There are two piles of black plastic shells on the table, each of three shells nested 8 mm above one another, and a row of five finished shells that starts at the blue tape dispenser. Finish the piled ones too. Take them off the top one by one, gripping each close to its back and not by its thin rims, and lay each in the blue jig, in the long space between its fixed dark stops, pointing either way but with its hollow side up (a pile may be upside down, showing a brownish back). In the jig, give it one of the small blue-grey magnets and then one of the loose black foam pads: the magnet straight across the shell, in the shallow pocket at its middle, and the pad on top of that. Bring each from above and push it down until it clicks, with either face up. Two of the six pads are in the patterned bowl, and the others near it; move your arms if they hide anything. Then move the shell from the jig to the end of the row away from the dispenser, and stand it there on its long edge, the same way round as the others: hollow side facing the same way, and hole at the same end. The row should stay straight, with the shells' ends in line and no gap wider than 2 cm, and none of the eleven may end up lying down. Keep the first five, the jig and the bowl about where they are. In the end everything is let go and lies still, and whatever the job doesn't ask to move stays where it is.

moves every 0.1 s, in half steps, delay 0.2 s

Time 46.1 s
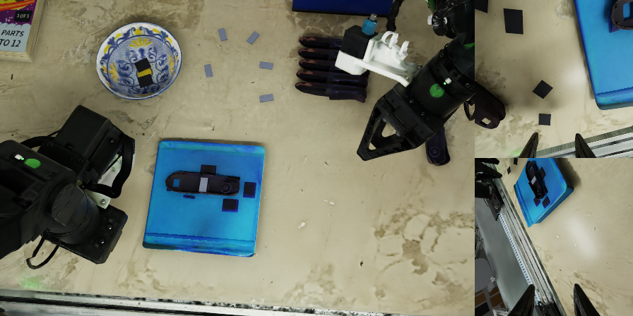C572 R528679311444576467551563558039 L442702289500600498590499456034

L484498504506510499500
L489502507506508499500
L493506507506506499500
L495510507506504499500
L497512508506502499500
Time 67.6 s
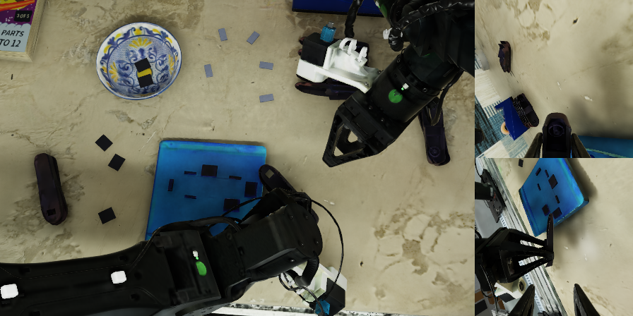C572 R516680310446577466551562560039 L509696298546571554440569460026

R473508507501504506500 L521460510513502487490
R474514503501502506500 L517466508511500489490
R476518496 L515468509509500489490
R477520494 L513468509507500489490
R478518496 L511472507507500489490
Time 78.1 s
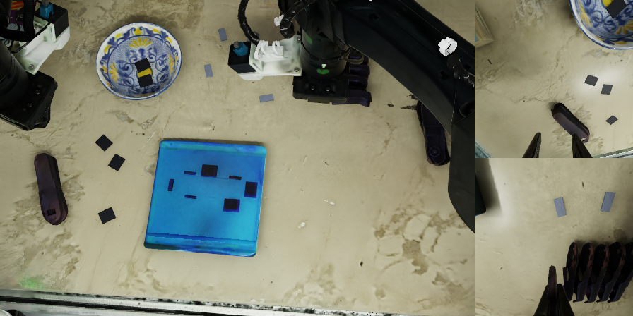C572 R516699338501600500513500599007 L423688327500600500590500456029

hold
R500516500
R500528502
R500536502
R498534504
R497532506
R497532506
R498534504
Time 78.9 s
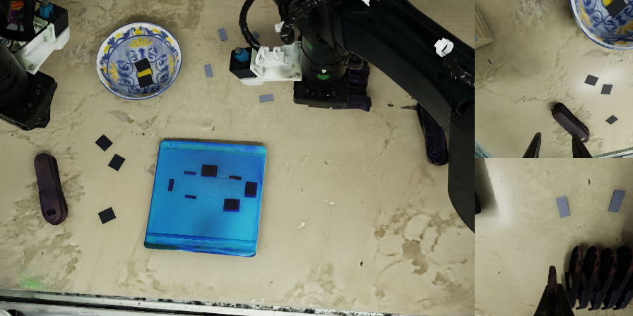C572 R516702338501600500513500599007 L423688327500600500590500456029

R498532504
R498534502
R498536502
R500536502
R500532502
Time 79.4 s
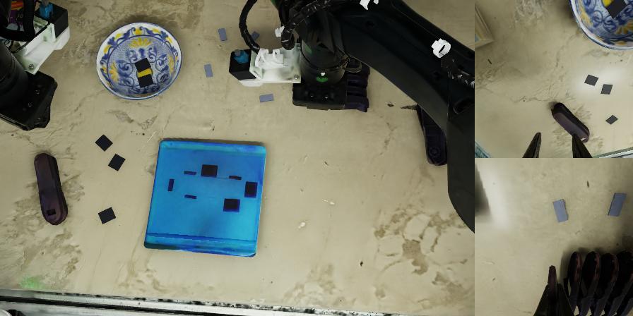C572 R516704339500600501513499599007 L423688327500600500590500456029

R498528502
R500528500
R502528498
R502528498
R502524498
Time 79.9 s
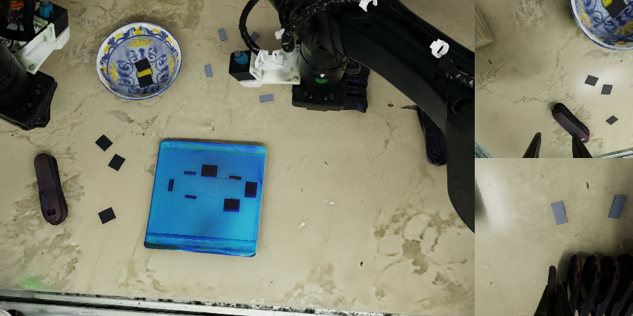C572 R515705339500600502513498599007 L423688327500600500590500456029

R500514500
hold
hold
hold
hold
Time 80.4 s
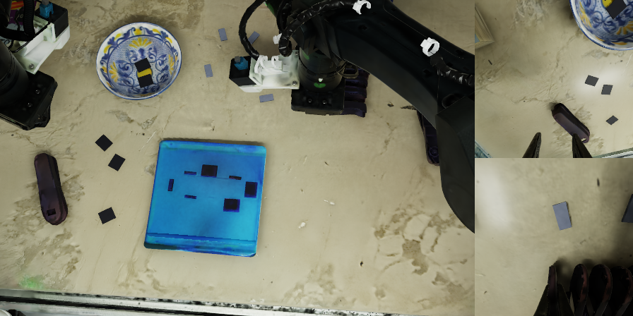C572 R516708339501600500513500599007 L423688327500600500590500456029

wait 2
R500502500
R500508500
R500508500
R500506500
R500504500500500498514
R500504500500500498509
R500504500500500500506
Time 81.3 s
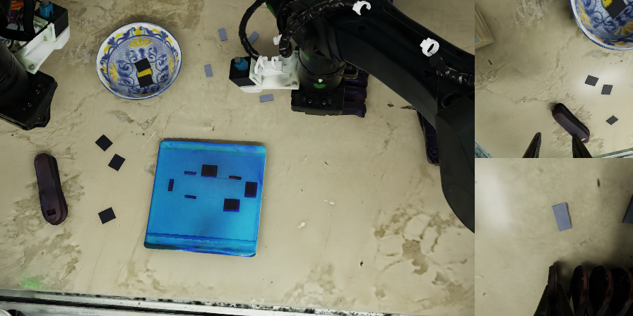C572 R516709339501600500513500599007 L423688327500600500590500456029

R500504500
hold
R502504498
R502504498
R498482502502500500500
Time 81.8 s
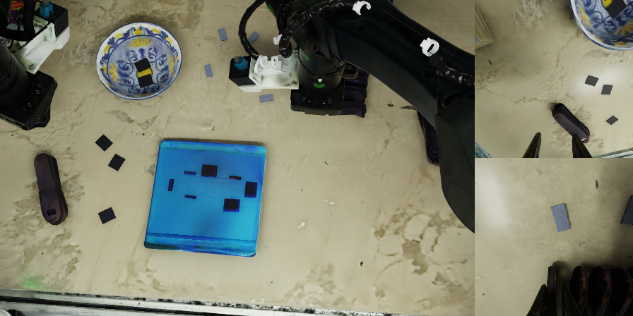C572 R515709339500600501513499599015 L423688327500600500590500456029

R495456509506500501500
R495442509506500501500
R497430506506500503500
R498412502
R502396496
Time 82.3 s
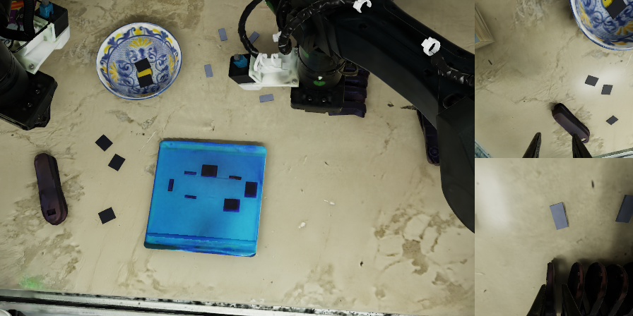C572 R515707339501600501513499599015 L423688327500600500590500456029

R512410495504510504529
R523436492504518504529
R540462482500532502516
R552480481500544502500
R556486482500552502500
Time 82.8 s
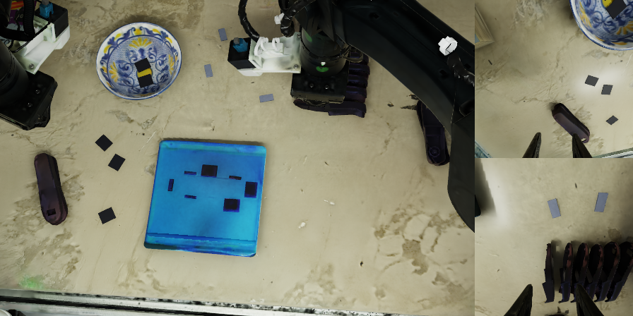C572 R517699339501600501516499599043 L423688327500600500590500456029

R551482487504554504500
R544472494511556505500
R542468496513556507500
R542466498513556507500
R542466500513556507500
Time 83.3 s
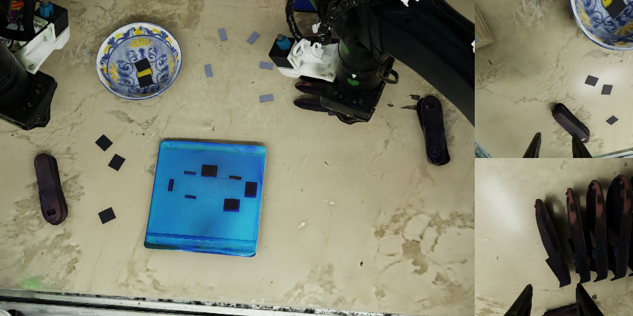C572 R529702334504600495545503589043 L423688327500600500590500456029

R542470498513556507500
R542472496511556505500
R544472494511556505500
R542472498513556505500
R544472496513556505500
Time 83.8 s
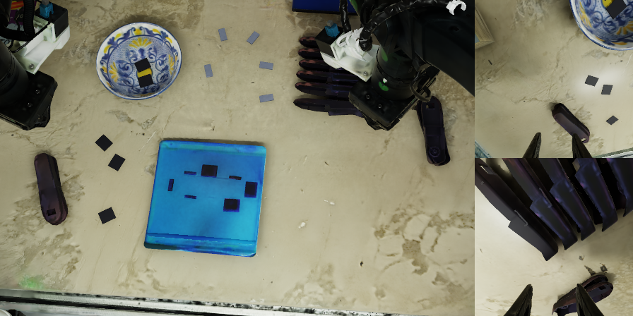C572 R540702331503600496574501567043 L423688327500600500590500456029

R544472496513556505500
R546472495513556505500
R544474496511554505500
R528474501511540505500
R522476502511536505500
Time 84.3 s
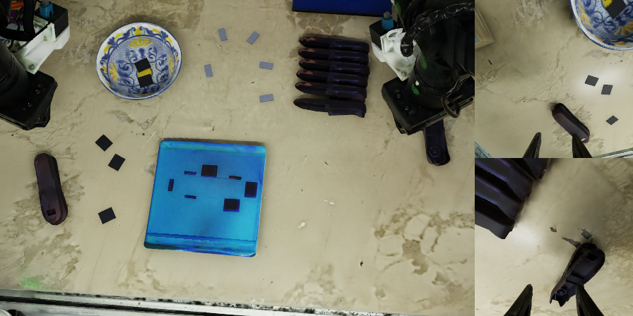C572 R549701328503600496591499542043 L423688327500600500590500456029

R518476502511532505500
R520476498511532505500
R518474502511528505500
R509480505511520505500
R499488506511512505500
